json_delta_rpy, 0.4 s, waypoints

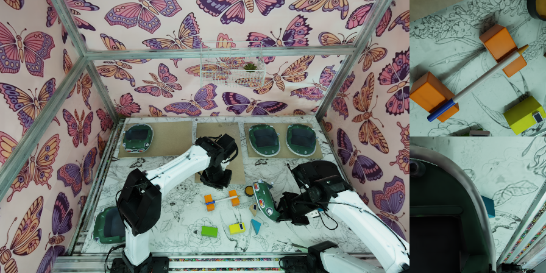R 138 -186 123, -3 45 -89, -100 -6 0, 19. L 249 14 130, -6 -21 -98, -36 -91 22, 11. Camera -116 61 883, 63 1 -77, -1 -100 -2

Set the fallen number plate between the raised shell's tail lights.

{"right": {"position": {"x": 0.1, "y": -0.2, "z": 0.0}, "rotation": {"roll": -0.1, "pitch": 0.0, "yaw": 0.0}, "grip": 0.00}, "left": {"position": {"x": -29.1, "y": -39.3, "z": 54.6}, "rotation": {"roll": -5.4, "pitch": 0.7, "yaw": 15.6}, "grip": 0.00}}
